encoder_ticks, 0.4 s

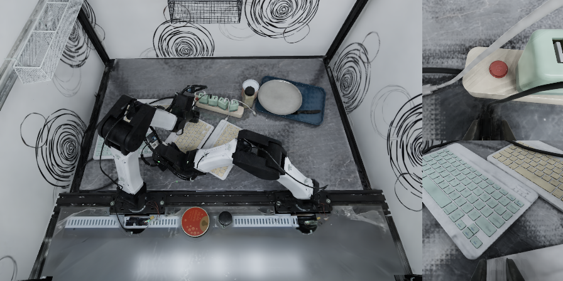R joints 74 131 83 13 23 17, 204 245 40, 56 62 -55, 74 -67 -1, 21. L joints -31 110 50 19 -6 -10, 415 115 18, 70 -19 -69, -25 -97 1, 20. Camera -168 28 854, 45 0 -89, -1 -100 -1
2893,3538,2991,2197,2307,2242,21,1694,3305,2621,2262,1976,1933,20

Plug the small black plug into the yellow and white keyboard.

2890,3570,2986,2191,2296,2238,22,1695,3323,2634,2263,1960,1924,19
